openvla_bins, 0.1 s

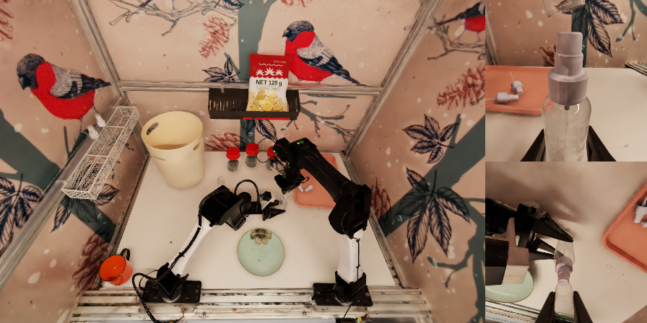R 178 120 887, -2 67 74, 88 -34 33, 16. L 175 207 977, 100 -3 3, 4 76 -65, 34. Camera 916, 3 -66 -75

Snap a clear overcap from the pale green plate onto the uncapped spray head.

127 129 130 128 128 128 3 128 128 128 128 128 128 37
